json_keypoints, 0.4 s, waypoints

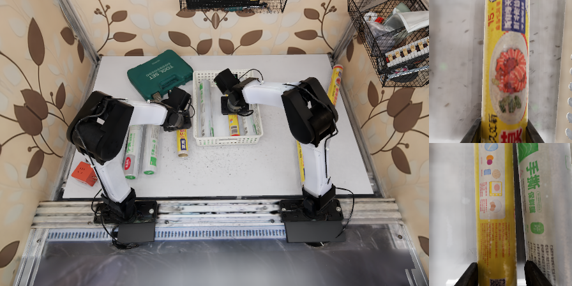R 403 -67 39, 44 -2 -90, 1 -100 2, 48. L 350 143 22, 46 -6 -89, 11 -99 13, 39. Camera -194 17 839, 48 -1 -88, -1 -100 0
{"right": {"points": [350.1, -65.1, 146.8, 402.7, -33.3, 38.3, 403.2, -101.3, 39.9]}, "left": {"points": [295.0, 150.4, 128.6, 353.5, 113.7, 26.1, 347.1, 171.9, 18.7]}}

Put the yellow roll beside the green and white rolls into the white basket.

{"right": {"points": [278.5, -114.8, 242.0, 333.5, -81.7, 135.1, 333.3, -150.0, 135.6]}, "left": {"points": [291.9, 148.3, 214.8, 350.0, 116.6, 111.9, 344.9, 163.7, 105.6]}}
